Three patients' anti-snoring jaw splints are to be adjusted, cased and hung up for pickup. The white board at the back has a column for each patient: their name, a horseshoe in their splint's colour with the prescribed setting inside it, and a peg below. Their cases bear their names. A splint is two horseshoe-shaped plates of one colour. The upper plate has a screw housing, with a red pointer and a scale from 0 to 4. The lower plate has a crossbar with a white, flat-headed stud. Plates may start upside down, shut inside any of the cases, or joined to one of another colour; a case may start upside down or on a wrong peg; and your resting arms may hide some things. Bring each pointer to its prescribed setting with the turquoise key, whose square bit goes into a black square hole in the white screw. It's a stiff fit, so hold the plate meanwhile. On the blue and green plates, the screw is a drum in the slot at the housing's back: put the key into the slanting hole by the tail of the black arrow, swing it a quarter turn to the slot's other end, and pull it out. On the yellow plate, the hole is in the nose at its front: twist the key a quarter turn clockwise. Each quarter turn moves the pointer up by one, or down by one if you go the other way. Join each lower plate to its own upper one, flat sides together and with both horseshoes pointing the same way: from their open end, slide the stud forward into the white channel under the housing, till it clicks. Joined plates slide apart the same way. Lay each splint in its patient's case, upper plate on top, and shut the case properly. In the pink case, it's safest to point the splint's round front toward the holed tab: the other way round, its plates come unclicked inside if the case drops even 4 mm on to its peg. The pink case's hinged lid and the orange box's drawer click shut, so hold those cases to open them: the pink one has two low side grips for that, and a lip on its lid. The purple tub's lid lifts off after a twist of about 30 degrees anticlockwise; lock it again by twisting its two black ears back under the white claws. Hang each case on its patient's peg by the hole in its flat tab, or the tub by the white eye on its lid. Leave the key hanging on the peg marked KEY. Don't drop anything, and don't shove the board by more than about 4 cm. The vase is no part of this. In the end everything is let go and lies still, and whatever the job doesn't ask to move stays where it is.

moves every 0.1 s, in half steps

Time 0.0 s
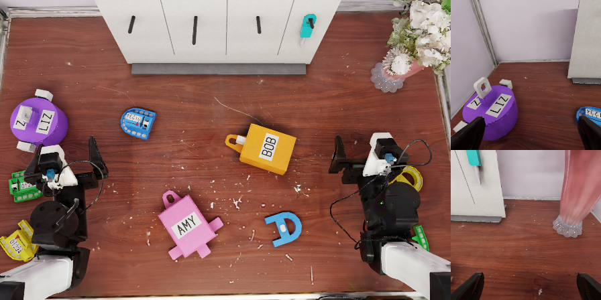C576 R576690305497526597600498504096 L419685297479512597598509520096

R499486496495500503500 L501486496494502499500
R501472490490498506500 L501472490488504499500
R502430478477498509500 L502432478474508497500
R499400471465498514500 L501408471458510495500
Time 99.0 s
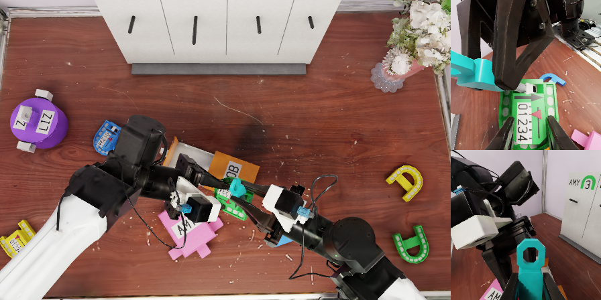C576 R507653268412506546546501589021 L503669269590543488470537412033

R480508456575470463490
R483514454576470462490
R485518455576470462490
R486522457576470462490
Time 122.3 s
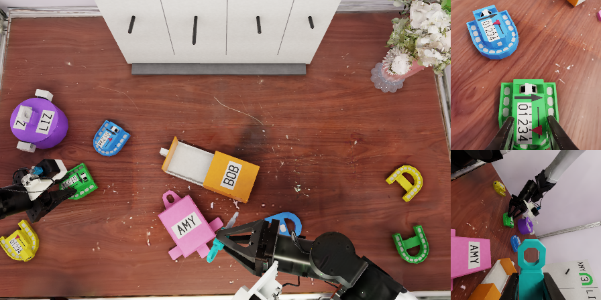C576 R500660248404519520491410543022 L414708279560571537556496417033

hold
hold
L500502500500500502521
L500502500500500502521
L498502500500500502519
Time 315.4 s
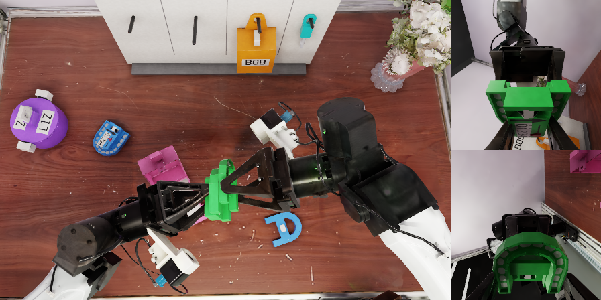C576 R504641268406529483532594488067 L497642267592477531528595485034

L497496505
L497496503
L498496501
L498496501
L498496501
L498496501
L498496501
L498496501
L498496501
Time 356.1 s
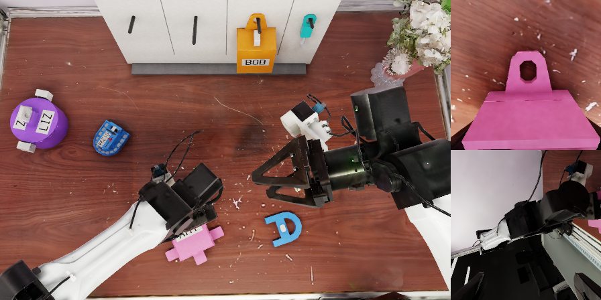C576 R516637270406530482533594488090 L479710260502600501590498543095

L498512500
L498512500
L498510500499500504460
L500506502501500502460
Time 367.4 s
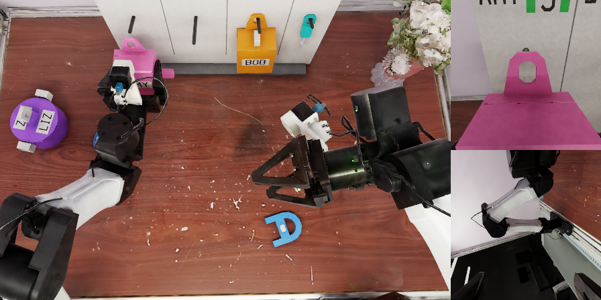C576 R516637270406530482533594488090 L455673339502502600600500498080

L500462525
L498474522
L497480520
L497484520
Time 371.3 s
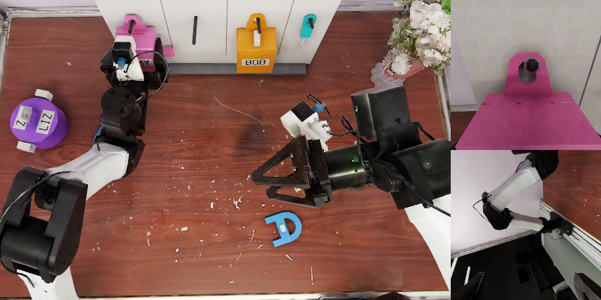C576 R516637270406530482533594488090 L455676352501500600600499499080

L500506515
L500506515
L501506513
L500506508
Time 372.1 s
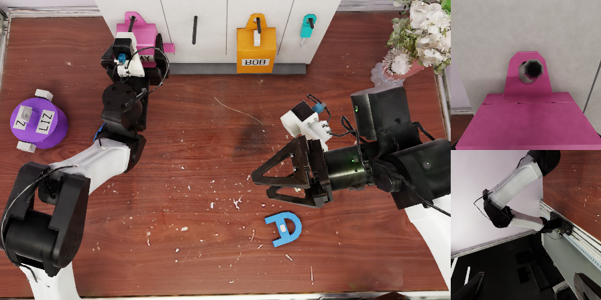C576 R516637270406530482533594488090 L455676354501499600600499499080

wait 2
L500502500
L500504500
L500506502
L500510502
L500510502
L500512502
L500512502
L500512502
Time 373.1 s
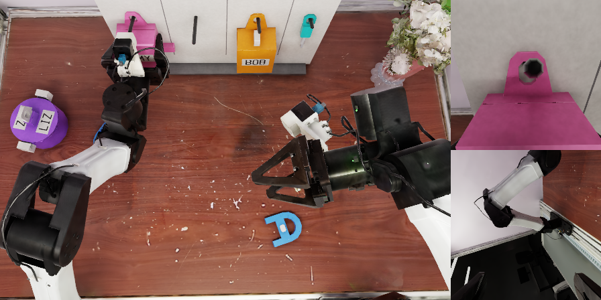C576 R516637270406530482533594488090 L455676355501498600600499499080

L500512500
L500512500
L500512500
L500512500
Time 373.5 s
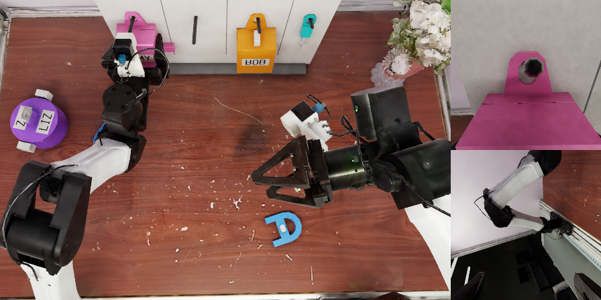C576 R516637270406530482533594488090 L455676355501498600600499499080

L500512500
L500512500
L500512500497500503517
L500512500497500503517
L500512500498500501515
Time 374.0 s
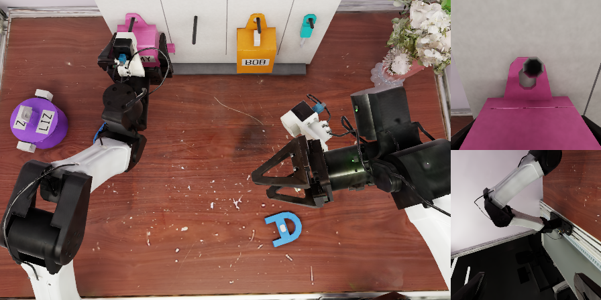C576 R516637270406530482533594488090 L455676355501498600600499499095

L500512498
L500508498
L500506498
L500506498
L500506498
L501506494
L500506492
L500506469
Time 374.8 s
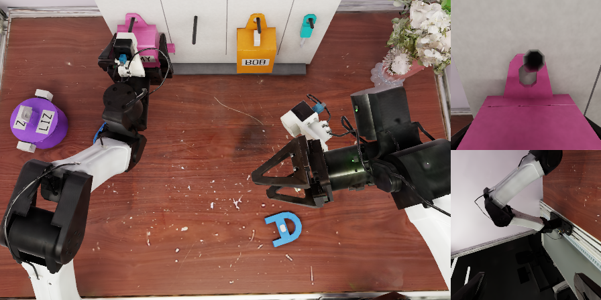C576 R516637270406530482533594488090 L455677355501498600600499499095

L499506446
L495500416494498499500
L486470401495496495500
L465448388480488481500
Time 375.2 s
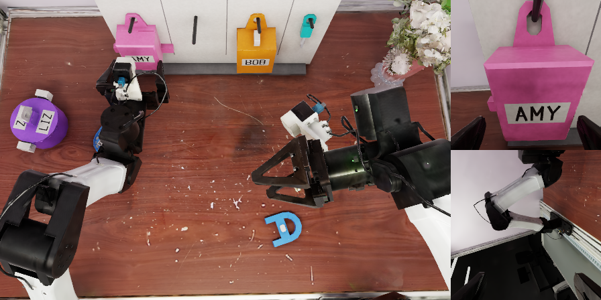C576 R516637270406530482533594488090 L452684342501509600600501499095

L441450382462480470500
L412476376439468458500
L395512368418460450500
L379556360401448444500
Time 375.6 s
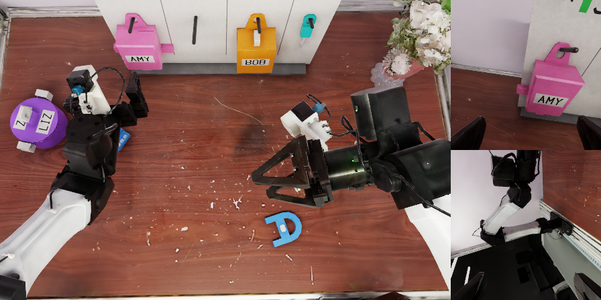C576 R516637270406530482533594488090 L441672326493528596598482512095

L376586347387442440500
L377588367384434435460
L373574383386426430460
L365564422390416429479
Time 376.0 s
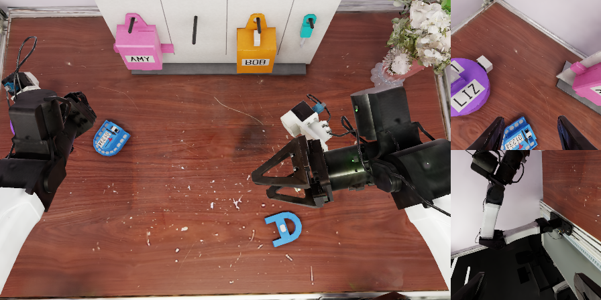C576 R516637270406530482533594488090 L419676315482570569579468553056

L370570452390412429500
L387576465392414431500
L402564463397416435500
L437540447414430447500
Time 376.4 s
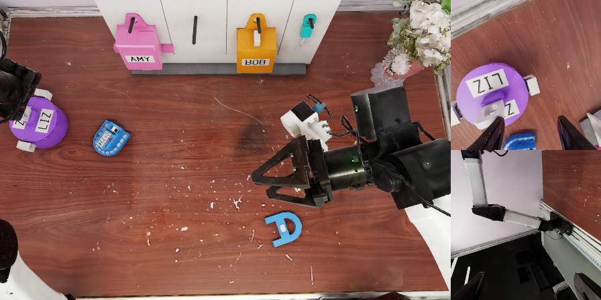C576 R516637270406530482533594488090 L394684325488595528538478590056

L466524431430446459500
L504522410441466471500
L524506415455482480500
L531496427466490487500
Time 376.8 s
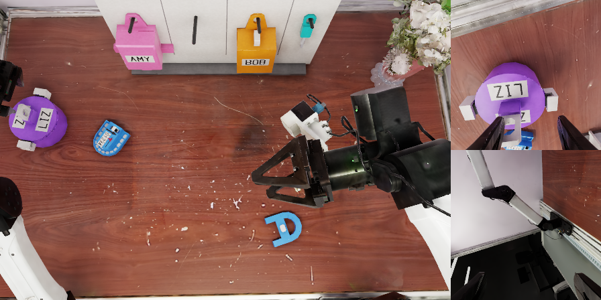C576 R516637270406530482533594488090 L389688320497600508520492598056

L524492448477494494500
L518496461483496496500
L515500465484496498500
L514500470486498498500
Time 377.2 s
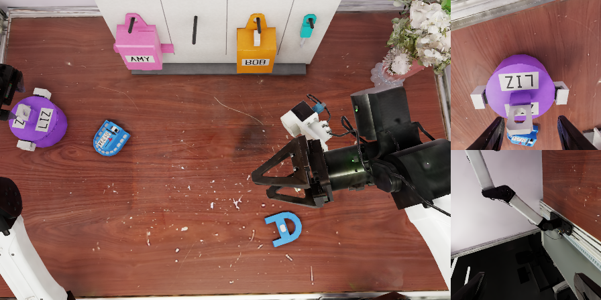C576 R516637270406530482533594488090 L390687317499600504518496598056

L510500478490500499500
L506498483492500500500
L502498484494500500500
L500498485494500500500
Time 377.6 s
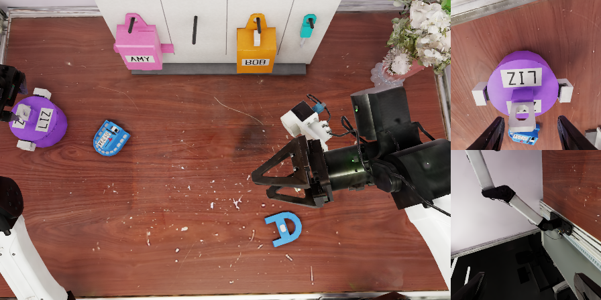C576 R516637270406530482533594488090 L391687317500600502517498598056

L500498485
L501496488
L501496488
L503496488
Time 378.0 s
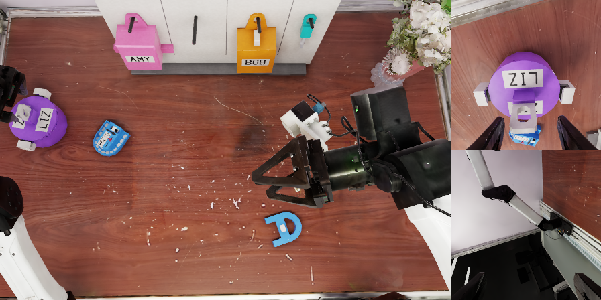C576 R516637270406530482533594488090 L391687316499600501517499598056

L503496488
L503496488
L503496488
L503496488
L503496488
L503496488
L503496488
L503496488
L503496488
L503496488
L503498486
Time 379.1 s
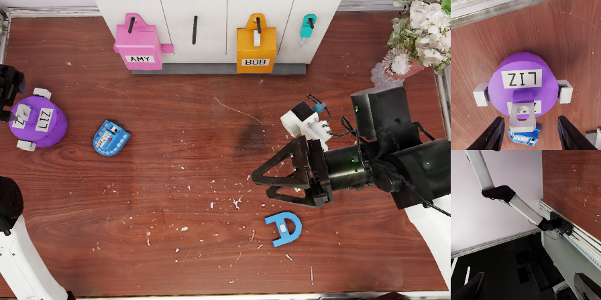C576 R516637270406530482533594488090 L391687317499600502517498598056

L504500484494500499500
L504502484492500498500
L504502484492500498500
L506504483492498498500
L506506483492498498500
L507514481492498498500
L507516481492496498500
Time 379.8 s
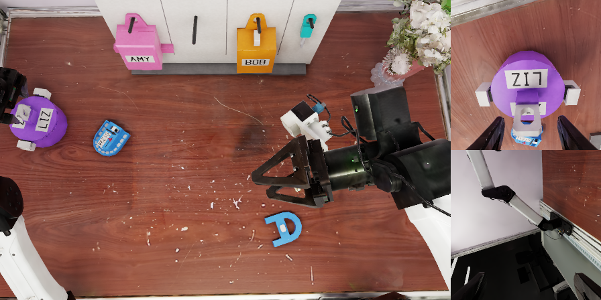C576 R516637270406530482533594488090 L391689314500600498517502598056

L505520487496494499500
L502522499504494501500
L498514510507496504500
L493514527515496506500
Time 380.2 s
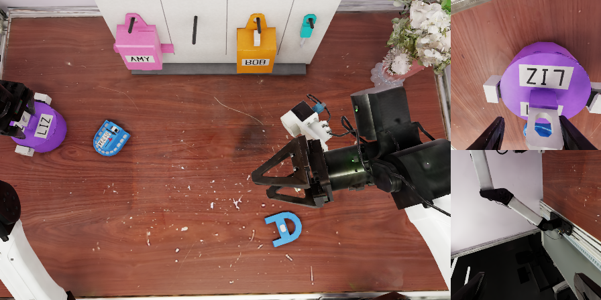C576 R516637270406530482533594488090 L394692308503599488516511598056

L487516542521496507500
L487520544521496507500
L485516552525498508500
L483520558527498509500
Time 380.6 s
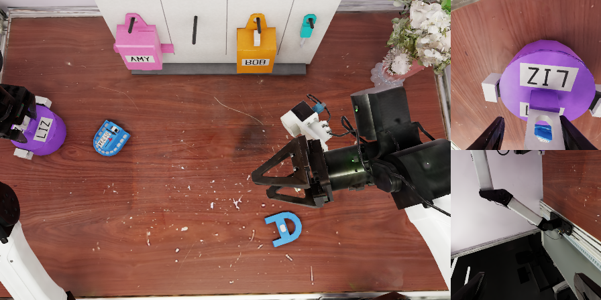C576 R516637270406530482533594488090 L394693306504599486515513598056

L483526560527498509500
L483528560527498509500
L483530560527498509500
L483532560525498508500
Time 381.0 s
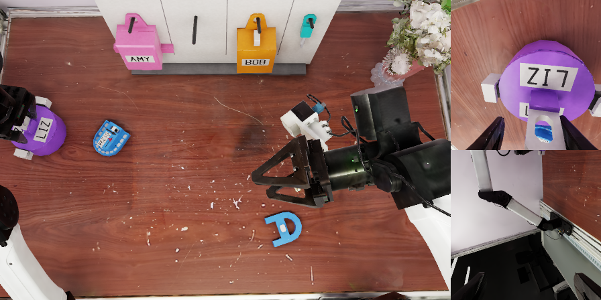C576 R516637270406530482533594488090 L394693306504599487515512598056

L483534560525498508500
L483534560523498508500
L483534560523498508500
L483534560523498508500
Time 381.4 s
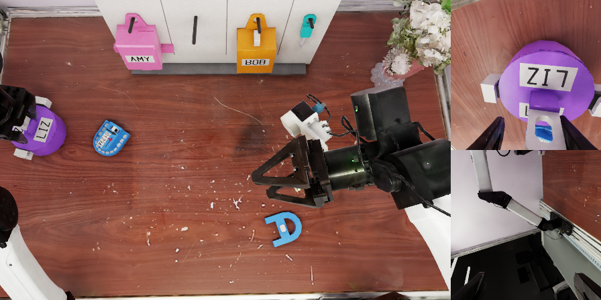C576 R516637270406530482533594488090 L394694306503599488515512598056

L483534560523498508500
L483534560523498508500
L481532559523500508460
L481530559523500508460
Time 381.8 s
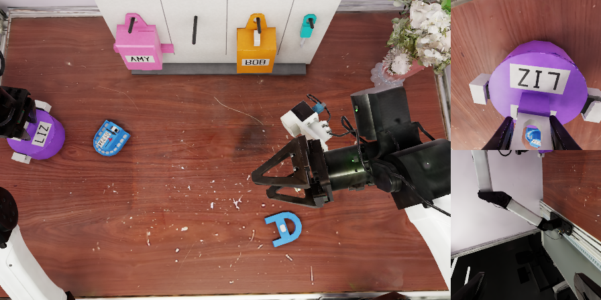C576 R516637270406530482533594488090 L394695306503599488514511598033

L481522559523500508463
L481520559523500508472
L481520557521500507472
L481520557521500507472
L481520557521500507490
L481520557521500507490
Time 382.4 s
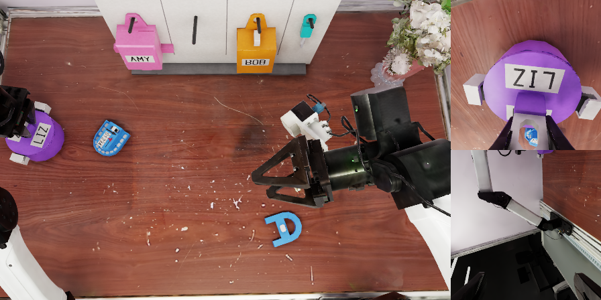C576 R516637270406530482533594488090 L394695306503599489514511598029

L482520555521500507490
L480520555521500507490
L480520555521500507490
L482520555521500507490
L482520555521500507490
L480520555521500507490
R498516500512498501460 L480514555521500507490
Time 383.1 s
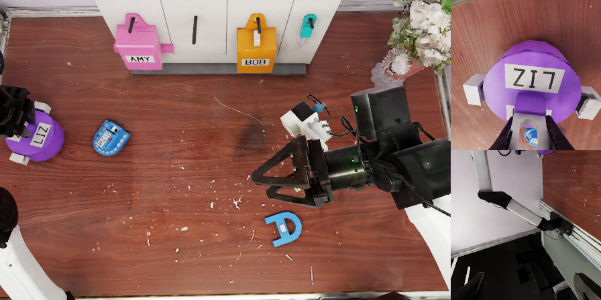C576 R516637270406530482533594488081 L394695306504599489514511598029

R495534497526494503460 L480506555521500507490
R488580489563486506478 L485480550521504507490
R483612485595480508500 L492454541521506507490
R475634485623474513500 L512424509519520505490
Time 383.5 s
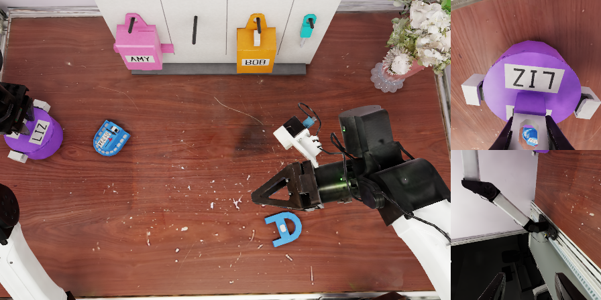C576 R515652266407533482531594510050 L394693307503599489515510598028

R470634496643472516500 L535400476517534504490
R467634508656472521500 L560386443516548502490
R464630511663472523500 L574368422518556503490
R463626515667472526500 L586382415518560501490
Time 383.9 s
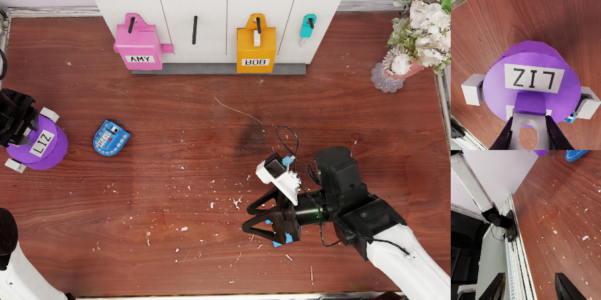C576 R513676260408537486522577560050 L402683299502599489531510594028

R460620521666474528500 L593406410515562500490
R452598525648480527500 L606442407509562498490
R443572529631486527500 L615464412509562498490
R443526531601492524500 L619474413509560498490
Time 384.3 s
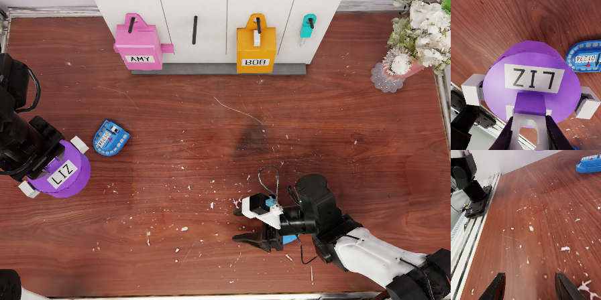C576 R507701257407536493504527596050 L422674280500599486562511578028

R448492532573498521500 L617474421513558497490
R466466535551504519500 L616474424516556496490
R481472526532506512500 L616476424516554496490
R491486518517504506500 L618484427514552493490
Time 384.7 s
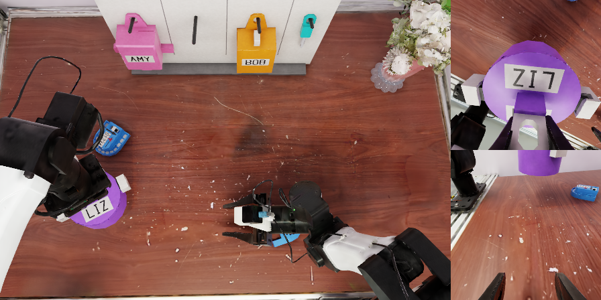C576 R502699259405530500501505600050 L439672266497599486582511556028

R493492513511504505500 L619490431512550493490
R494496509508502502500 L619516454510548492490
R496496509506502501500 L623538478508546492490
R497498505 L620562506509540488490
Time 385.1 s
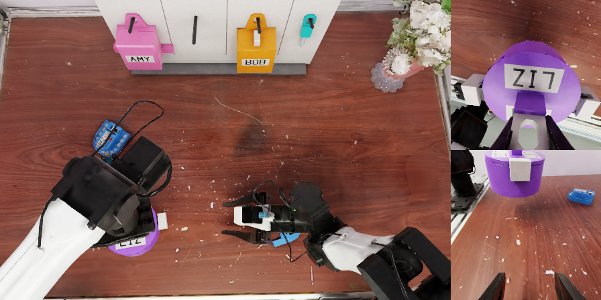C576 R502699260404529502502501600050 L459675252489598484596514524028

R497498505 L624582534512538485490
L601582542515526481490
L580572543518518478490
L558550540519510476490
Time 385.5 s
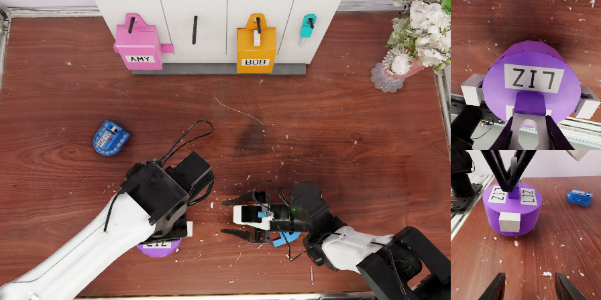C576 R501698261404528502503500600050 L468689252485598484598516511028

L548534537518506478490
L543520534518504480490
L540514531516504479490
L536506528515504481490
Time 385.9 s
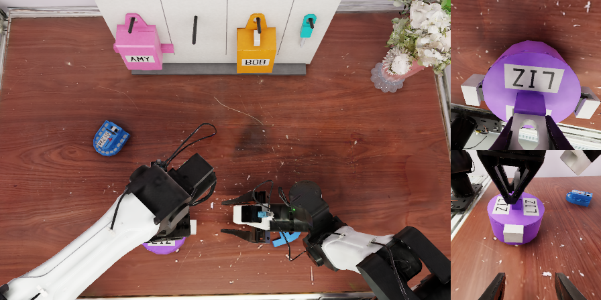C576 R501698261404528502503500600050 L470692253487598485598515510028

L534502527515504481490
L534500527515504483490
L535498525513504483490
L533498525513504483490
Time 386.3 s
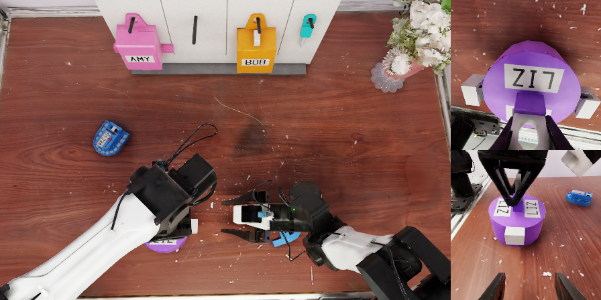C576 R501698261404528502503500600050 L470693254488598486599514510028

L529496524512502485490
L526496519510502486490
L519494513507502489490
L513494507504500493490
